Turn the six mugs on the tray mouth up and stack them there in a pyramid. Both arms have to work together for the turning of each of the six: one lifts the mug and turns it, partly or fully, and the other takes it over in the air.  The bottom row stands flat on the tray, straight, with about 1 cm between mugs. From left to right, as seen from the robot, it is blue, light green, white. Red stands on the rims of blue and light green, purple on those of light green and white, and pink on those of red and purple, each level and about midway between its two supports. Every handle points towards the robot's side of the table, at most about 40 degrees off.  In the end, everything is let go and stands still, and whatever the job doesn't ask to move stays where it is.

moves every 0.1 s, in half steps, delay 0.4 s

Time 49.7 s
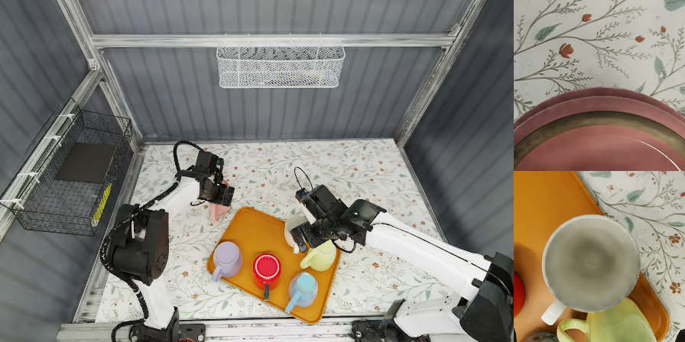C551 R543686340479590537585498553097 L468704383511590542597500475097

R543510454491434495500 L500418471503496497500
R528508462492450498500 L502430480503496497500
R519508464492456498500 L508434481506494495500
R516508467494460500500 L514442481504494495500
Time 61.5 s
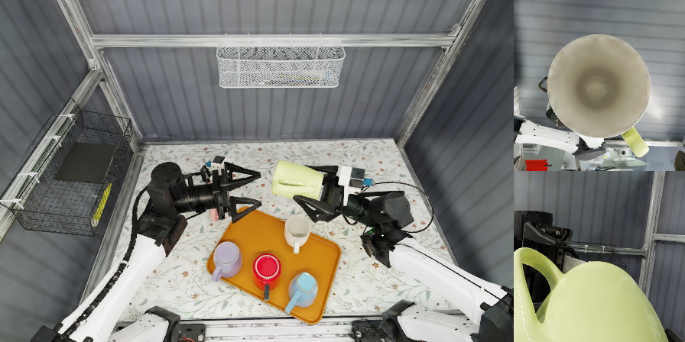C551 R528627341409469527531493595077 L506627336599500516498400508097

R499506502
R499506502
R499506502
R499506502
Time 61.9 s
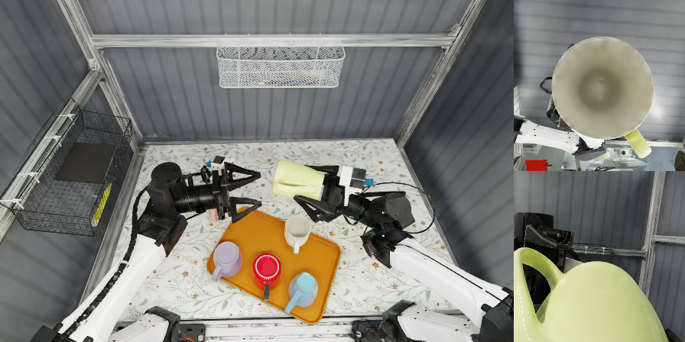C551 R528626341409469527531492595077 L506627336599500516498400508097

R500504500 L512498510502498501500
R501500498 L526494518506496500500
L542490527506496500500
L550484535509494498500
L533474530513492498500
L529470529516492496500
L528470527516494496500
L528472525514496496500
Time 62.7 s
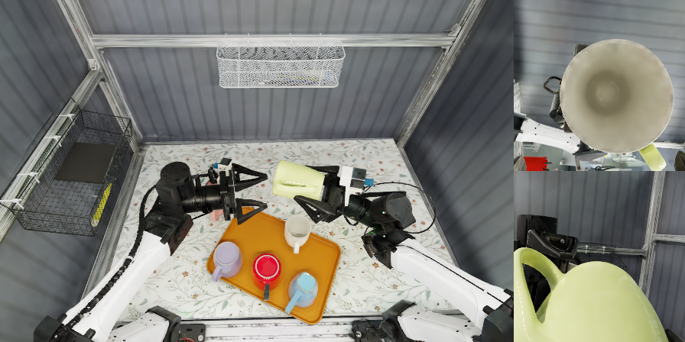C551 R528626341409469527531493595077 L511630337599502514500401511097

L527478522512496495500
L524478519512496495500
L522478519511496497500
R501496498 L516478517509496496500
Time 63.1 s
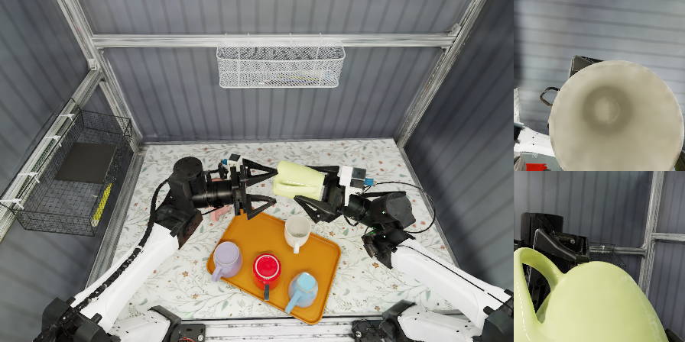C551 R528626341409470528531493595077 L516629340599502515500401511097

R501496498 L516478517509496496500
R501496498 L516478517509496496500
R501496498 L518478516509498496500
R501496498 L516478515509498496500
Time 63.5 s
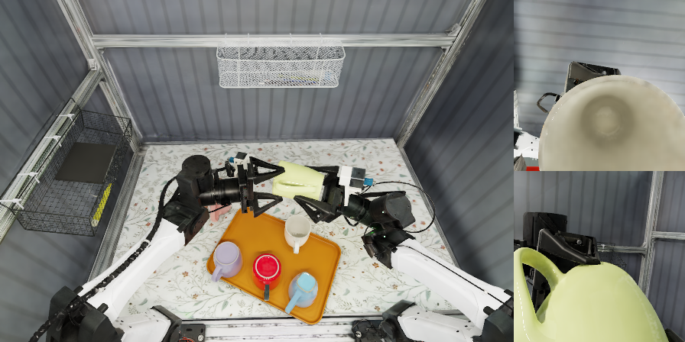C551 R528627341409470528531494595077 L519630341599501515500400510097

R501496498 L514480515509498496500
L511480514509498496500
L509480511509498498500
L505482510509498498500
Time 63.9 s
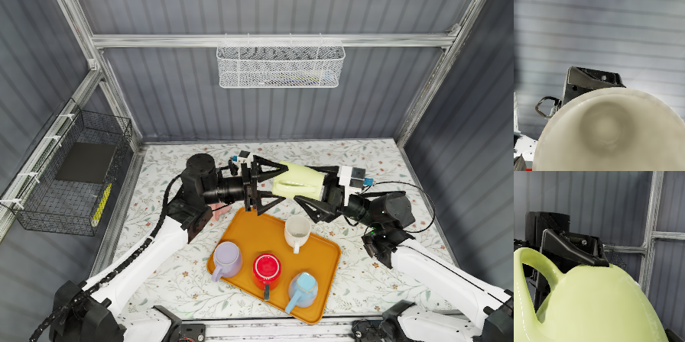C551 R528627341409470528531494595077 L521629343599501515500400510097

L505482510509498498500
L505484510507496498500
L505484510507496498500
L504486507507498498500
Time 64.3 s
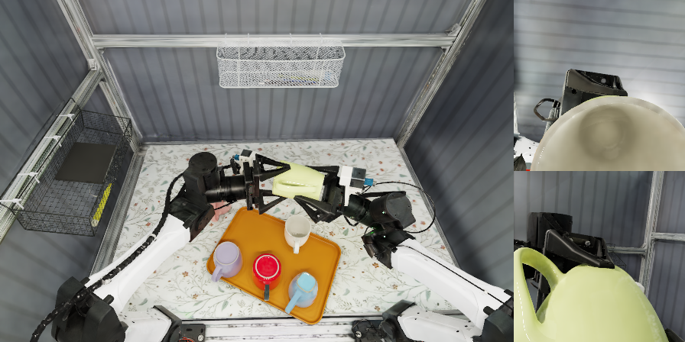C551 R528626341409470528531493595077 L522629343599501514500400509097

L501490504507498498500
L499492502
L499494502
L500496500
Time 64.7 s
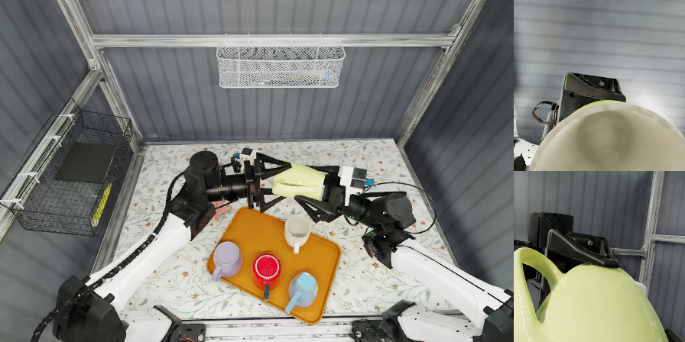C551 R528626341409469527531493595077 L523628344599501515499400508097

hold
hold
hold
hold
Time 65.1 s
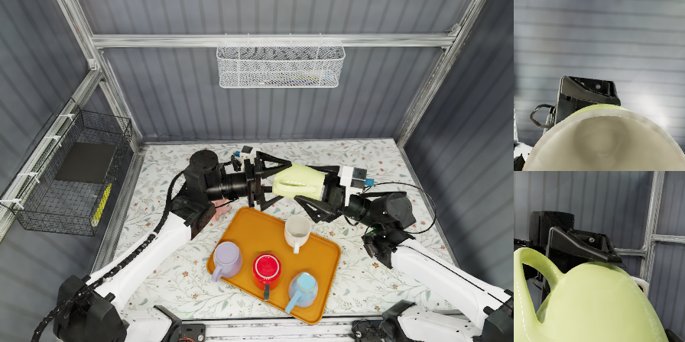C551 R528626341409469527531493595077 L523627344599500516499400506097

hold
hold
L500502500498500501460
L500502500498500501460
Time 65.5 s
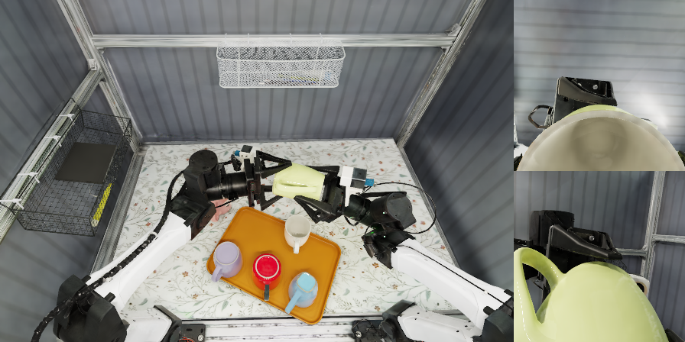C551 R528626341409469527531492595077 L523627344599499516498400505097

L500502500498500501460
L500502500498500501460
L500502500498500501460
R494524505489498495490 L497478495507500496490
R489546509482496491490 L495456490515500490490
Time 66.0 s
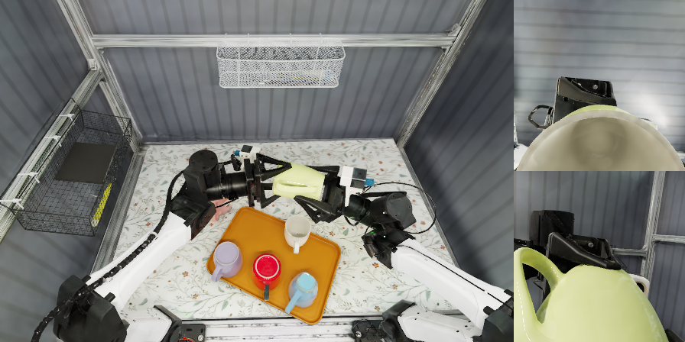C551 R528626341409469527531492595077 L523627344599499516498400505081

R489546509482496491521 L494458492515500492490
R491546510482496489521 L496458493515500492490
R491546510482496489519 L496458493515500492490
R491544510482498491500 L496458493515500490490
R490544507484498491500 L496458493515500490490
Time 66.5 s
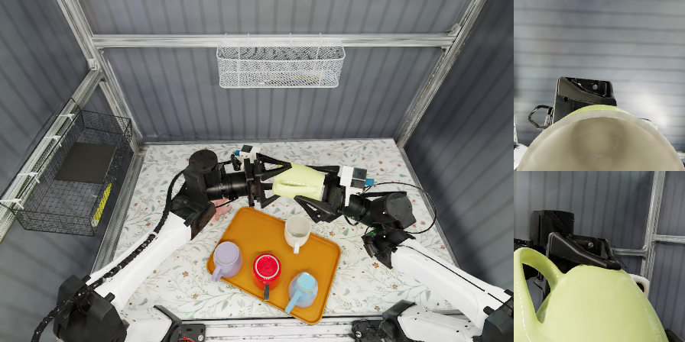C551 R528626341409469527531492595078 L523627344599499516498400505081

R491542508484498491500 L494456492515500490490
R501540504486496492500 L496460493513500491490
R509536498489496495500 L496464493512500493490
R522534488490494497500 L488482490510504501490
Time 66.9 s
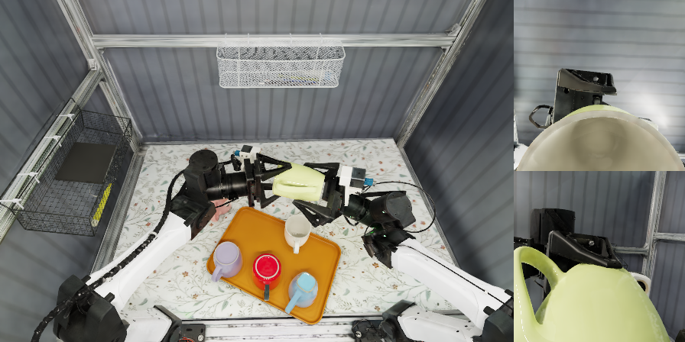C551 R528626341408470527530493595097 L523627344599499516499400505081

R536532483492494500500 L482504491510508509490
R551526473496494501500 L474516490513512520490
R559520467499494502500 L465526490514514529490
R563528464502494494500 L460528488517516536490
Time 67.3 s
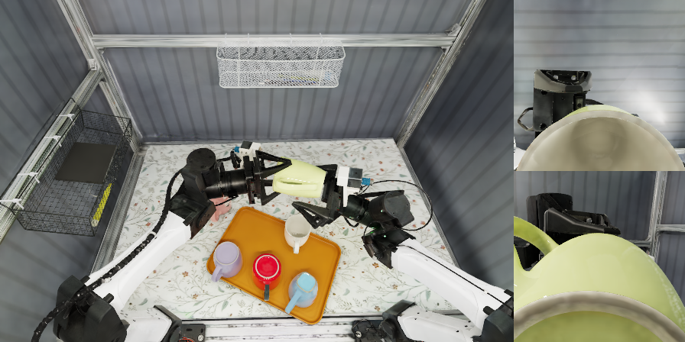C551 R527629341407473527529496596097 L523623344599496516496400501081

R562536466504494487500 L460536486517518540490
R547546466506496479500 L463548485515520542490
R534556468505498474500 L464562487511522543490
R517564470504498472500 L466578488506522543490
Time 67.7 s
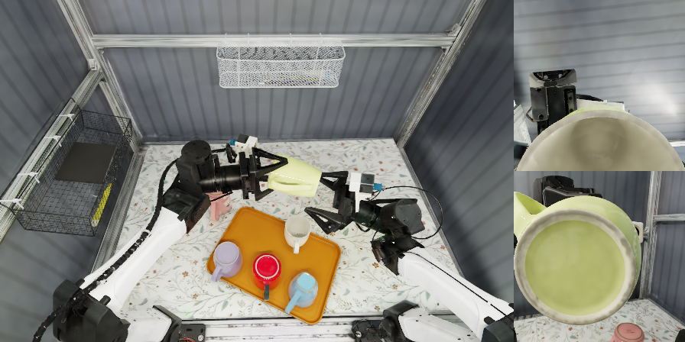C551 R536634340407476528529499596097 L519621345599501513503401490081

R511568476504500472500 L466582488504522543490
R506572481502500471500 L467580484507522542490
R503574482502502471500 L468578482509522540490
R501574484502504471500 L468580487513520541490
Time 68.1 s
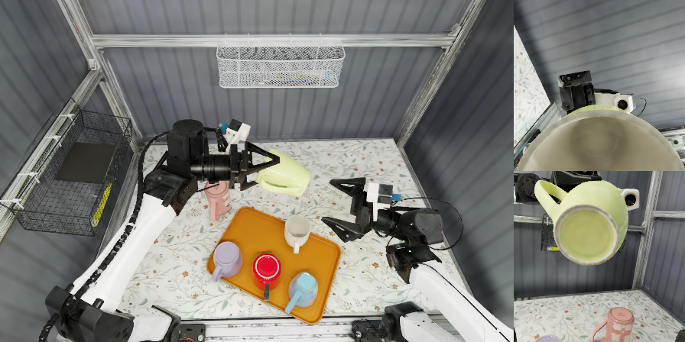C551 R545637335406481528530490595097 L513619345598516511518406471081

R499570483504504472500 L471584492514518544490
R497570482506504471500 L476592497514516544490
R496566484509506469500 L479596500516516544490
R494562484513506468500 L485602502516516544490
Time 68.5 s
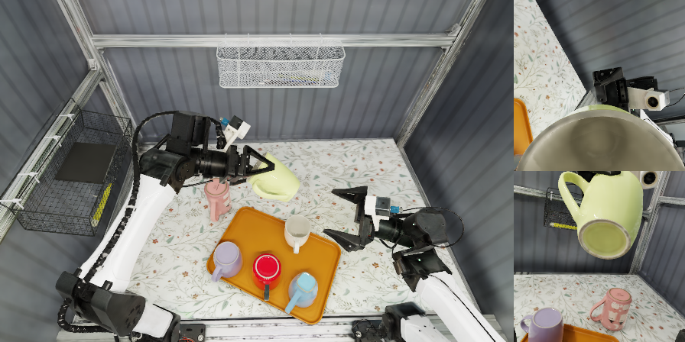C551 R546642332404491528529482594097 L510624347595531508532414459081

R494558484516508465500 L488604505518516545490
R495554488518510466500 L496610505519516543490
R496552486521510464500 L498620508516516544490
R499550489520512466500 L499630510514512544490
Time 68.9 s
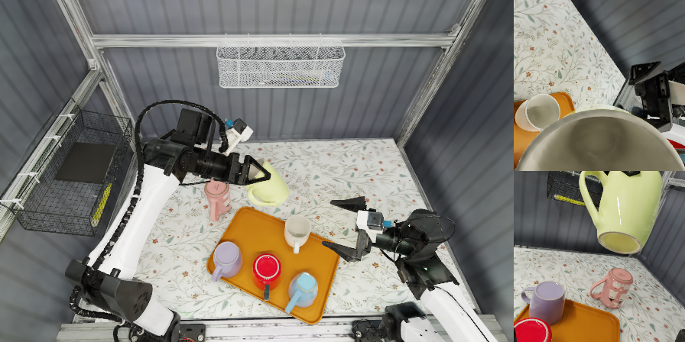C551 R546650328404502529528474592097 L507632350587548511546431444081

R500548492520512468500 L500630513513512541490
R503538497516510473500 L501610511509510534490
R502540499516510475500 L502608509507508533490
R503540497515510477500 L504610507509508534490
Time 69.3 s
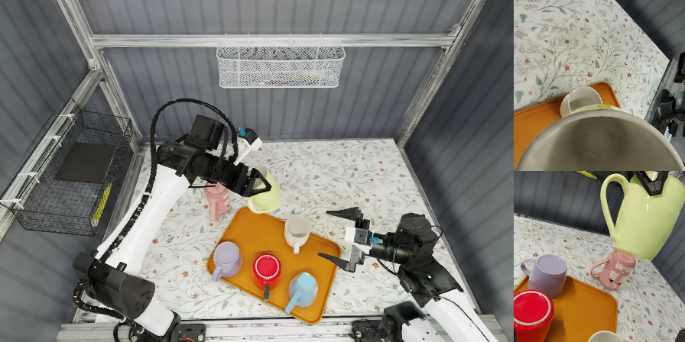C551 R544658324407515532524461589097 L507645353574565517555455430081

R502536494514508479500 L503610503506508531490
R504544493512508479500 L504618499503510532490
R504552493511508478500 L502620501503508532490
R504548495508506481500 L501600498500508527490
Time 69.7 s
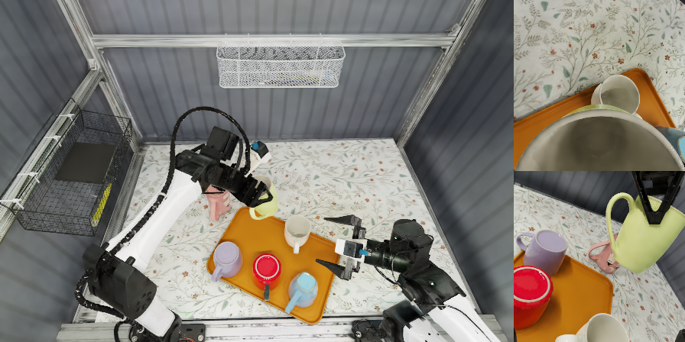C551 R544663323410524537522450584097 L508658356563575522559473423081

R506544495507506483500 L498600493500508527490
R507540496506506485500 L496594493500506527490
R506536493506504487500 L495586490497506524490
R504534493505504489500 L494584486494506521490
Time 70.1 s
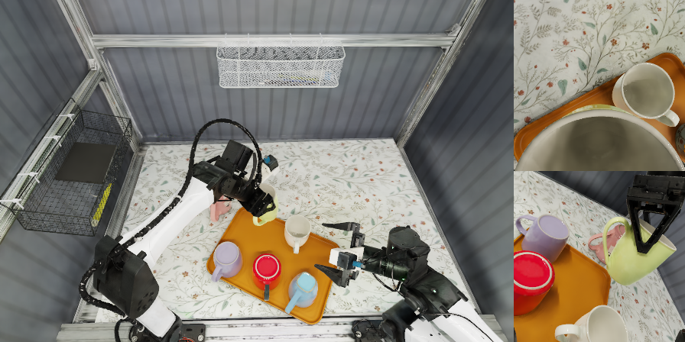C551 R543666320413529540518442580097 L510671358553581526558488420081

R506532495503504490500 L492580485492506521490
R504530495502502492500 L491578481492506519490
R505526497502502494500 L492574479491506518490
R504524495 L488570476487504515490
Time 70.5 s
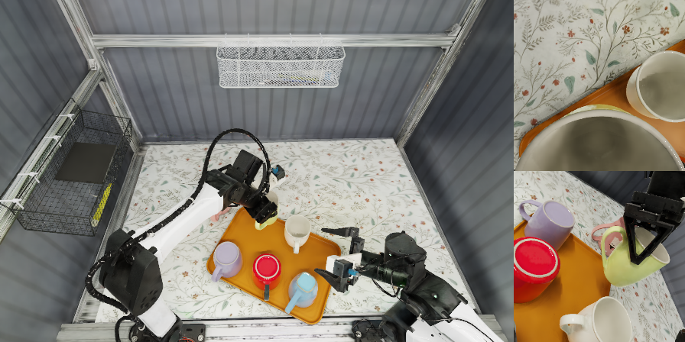C551 R543669319415532542516439578097 L512678359547583530557497418081

R502520494 L484566475485502514490
R500518494501500496500 L483564472483502514490
R500518494 L484566470482502513490
R500518494503498497500 L484568468480502513490
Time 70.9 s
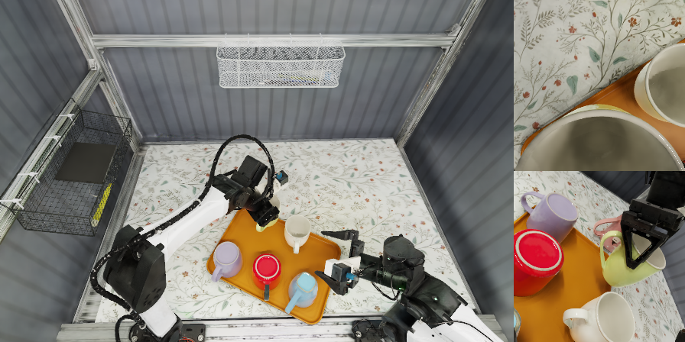C551 R544672318417534543514437577097 L513684359544584532555503417081

R501518496 L484564468480502511490
R501518498 L484558468482502511490
R501516498 L484550470483502510490
R501514498 L484548470483502510490
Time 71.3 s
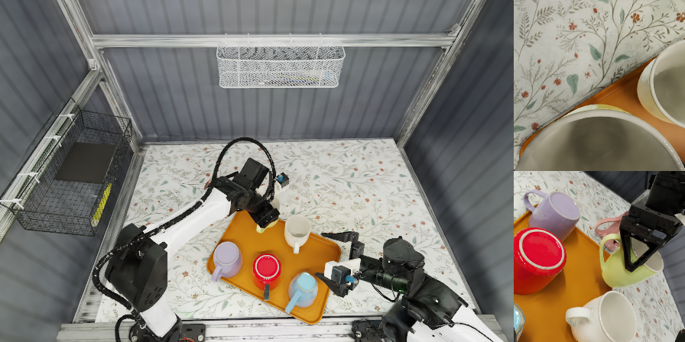C551 R544672318417534543514437576097 L513686360542585532555504417081

R501512498 L482548470483502510490
R500510500 L482548470482502511490
L483542472483502510490
L488530478488502507490
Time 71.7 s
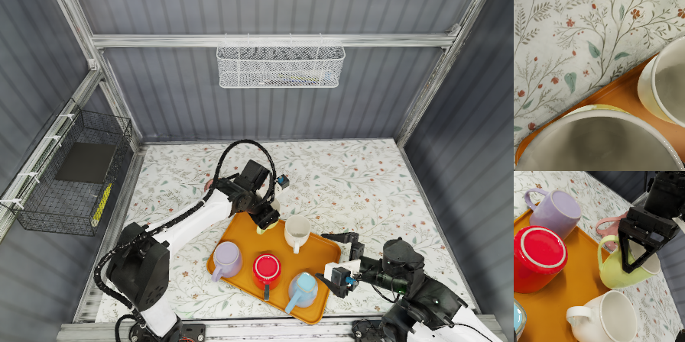C551 R544673317417535543513436576097 L513688360542585532555504416081

R500496500 L492516483491502504490
R500494500 L497506489494502500490
R500496500 L500498494
R498496501 L502498499
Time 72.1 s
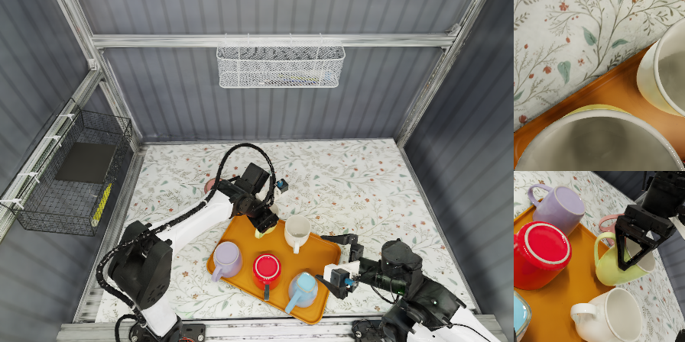C551 R544675317417536543512436576097 L512693358539588528555502416081

hold
hold
hold
hold
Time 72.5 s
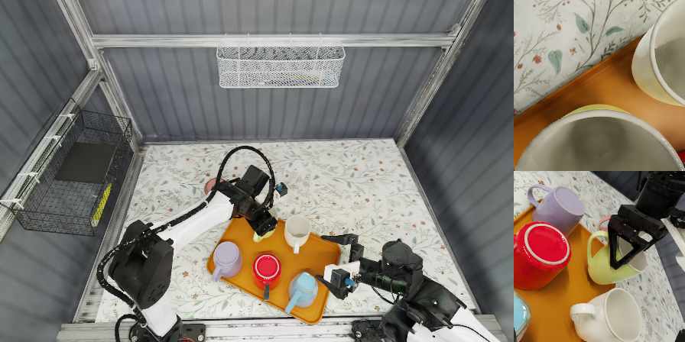C551 R544675317417535543512436576097 L511694355538589524554500416081

hold
hold
hold
hold
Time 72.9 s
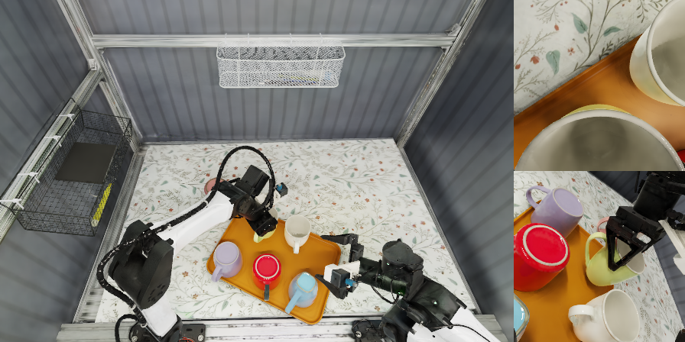C551 R544674317417535543512435575097 L511694355539589524553499415081

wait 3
L511504505505500497490
L519510508507500496490
L522512511508498494490
L517520507507498498490
L508526502
L502528501
L498526501
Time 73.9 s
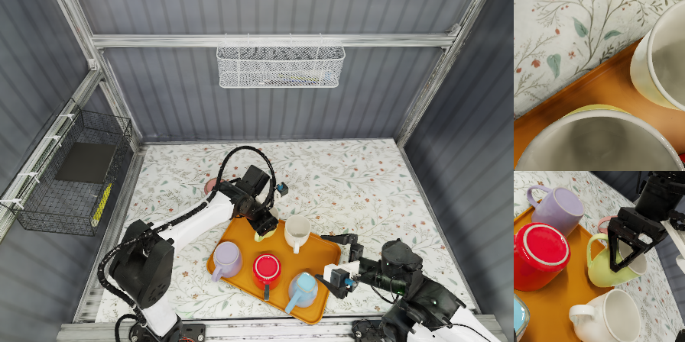C551 R544675317417535543512436575097 L512694356540588525553500415081

L496524501499496502490
L496524501
L494522500
L494518500
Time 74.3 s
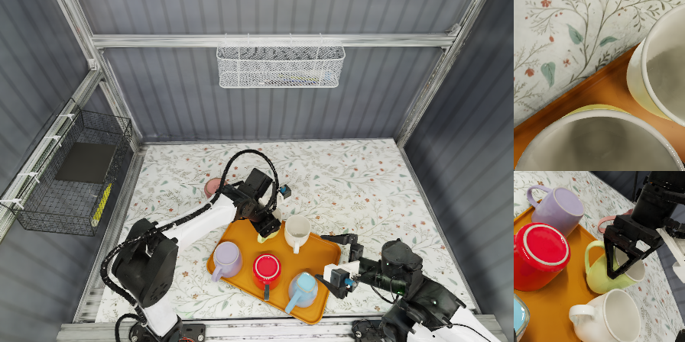C551 R544675317417535543512436575097 L514697356541588525552501414081

L496514501
L496510501
L496510501
L496512501
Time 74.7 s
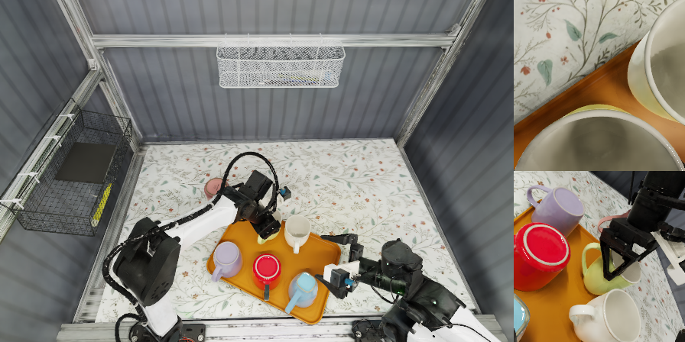C551 R544675317417535543512436576097 L514699356541588525552500414081

L496508501
L497504503
hold
hold
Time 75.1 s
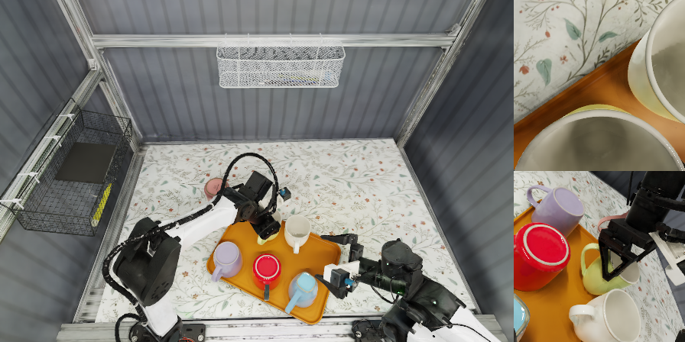C551 R544675317417535543512436576097 L514700355541588525552500414081

hold
hold
hold
L501508496498500501490
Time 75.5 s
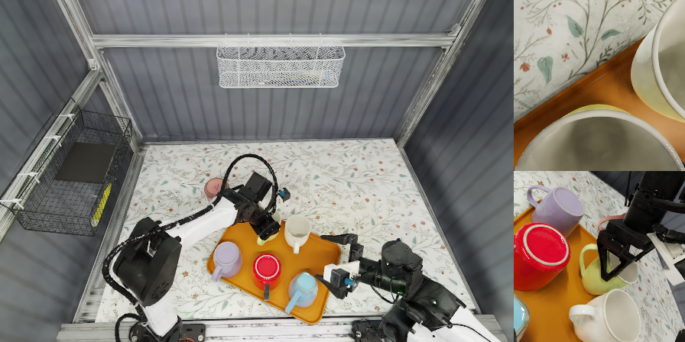C551 R544675317417535543512436576097 L514700356540588526553501415081

L501514496
L502518494495500503490
L502520494494500505490
L501514496
L501514496
L501514496
